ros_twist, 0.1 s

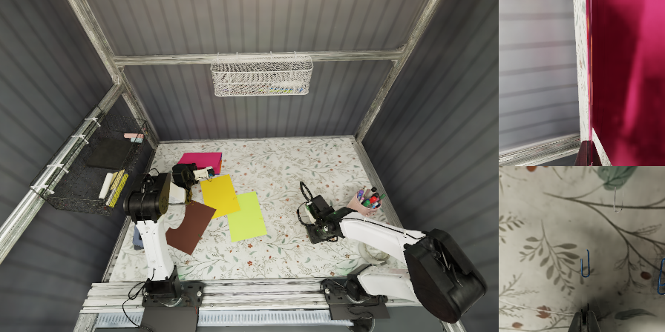R 194 -222 14, 18 0 -98, 23 -97 4, 6. L 543 317 49, 95 0 -32, -32 0 -95, 1. Camera -79 23 821, 62 2 -79, -1 -100 -3

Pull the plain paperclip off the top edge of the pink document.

right_twist: {linear: {x: -0.006, y: 0.004, z: 0.000}, angular: {x: 0.00, y: 0.00, z: 0.00}}
right_gripper: {position: 0.003}
left_twist: {linear: {x: 0.000, y: 0.000, z: 0.000}, angular: {x: 0.00, y: 0.00, z: 0.00}}
left_gripper: {position: 0.000}
